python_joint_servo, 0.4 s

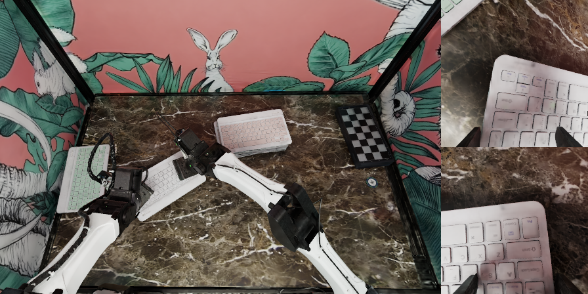R joints 48 148 131 -42 -4 20, 409 160 45, 29 42 -86, 51 -83 -23, 67. L joints -6 76 39 -27 -15 -55, 295 310 74, 45 20 -87, 73 -65 23, 66. Camera 38 31 865, 48 2 -88, 0 -100 -2
right.servo_j([0.842, 2.580, 2.282, -0.739, -0.076, 0.341])
right.gripper.move(0.067)
left.servo_j([-0.102, 1.330, 0.680, -0.463, -0.265, -0.953])
left.gripper.move(0.066)

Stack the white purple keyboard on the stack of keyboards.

right.servo_j([0.821, 2.356, 2.115, -0.726, -0.178, 0.353])
left.servo_j([-0.250, 1.334, 0.842, -0.506, -0.228, -1.020])
